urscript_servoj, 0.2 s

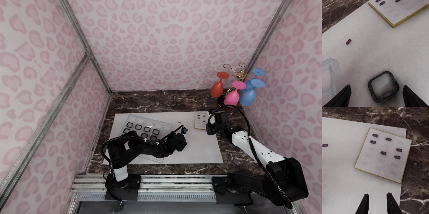R joints 16 72 42 -24 2 3, 315 -222 108, 57 12 -81, 21 -98 0, 27. L joints -60 104 44 16 -24 -7, 265 -32 40, 66 -38 -65, -61 -77 -17, 75. Camera -117 36 887, 60 6 -79, 4 -100 -5
servoj([0.2730, 1.2565, 0.7322, -0.4124, 0.0352, 0.0523]) # right
rq_move(183) # right
servoj([-1.0544, 1.8111, 0.7668, 0.2816, -0.4118, -0.1205]) # left
rq_move(51) # left

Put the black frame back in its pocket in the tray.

rq_move(175) # right
servoj([-0.9711, 1.7791, 0.8567, 0.1041, -0.1450, 0.1293]) # left
rq_move(50) # left
